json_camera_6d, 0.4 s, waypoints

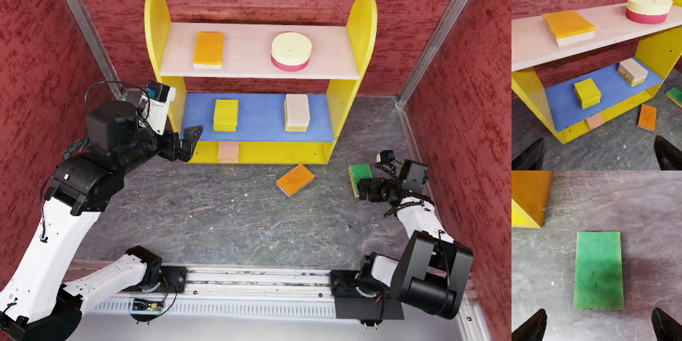R 370 43 966, -6 -16 98, 100 -4 6, 90. L -164 -103 666, 41 -49 77, 89 40 -22, 91. Camera 923, 2 -53 -85
{"right": {"position": [0.370, 0.043, 0.966], "rotation": [-0.033, -0.986, -0.166, 0.997, -0.043, 0.057], "gripper": 0.090}, "left": {"position": [-0.164, -0.103, 0.666], "rotation": [0.196, -0.773, -0.604, 0.891, 0.397, -0.219], "gripper": 0.091}}

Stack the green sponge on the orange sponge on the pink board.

{"right": {"position": [0.368, 0.055, 0.972], "rotation": [-0.040, -0.990, -0.133, 0.997, -0.050, 0.067], "gripper": 0.091}, "left": {"position": [-0.163, -0.105, 0.674], "rotation": [0.211, -0.786, -0.581, 0.891, 0.399, -0.215], "gripper": 0.091}}
